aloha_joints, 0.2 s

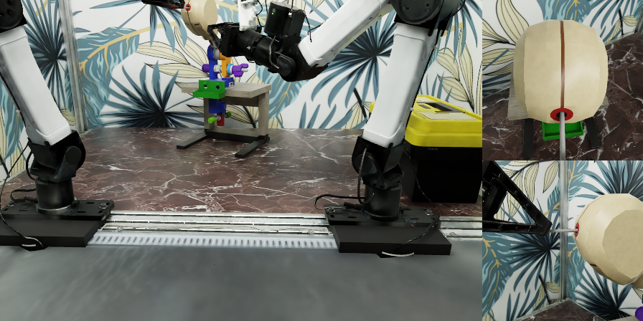R joints 49 78 40 55 -2 -1, 282 21 350, 61 74 28, 77 -64 1, 31. L joints -30 72 90 -44 -1 -1, 326 122 409, 78 -43 -44, -48 -88 0, 29. Camera -658 -73 354, 95 4 -32, 4 -100 0
[-0.522, 1.253, 1.573, -0.761, -0.023, -0.022, 0.30, 0.858, 1.368, 0.694, 0.966, -0.034, -0.015, 0.32]

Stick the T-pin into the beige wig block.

[-0.531, 1.303, 1.618, -0.766, -0.050, -0.033, 0.24, 0.858, 1.368, 0.694, 0.966, -0.034, -0.015, 0.32]
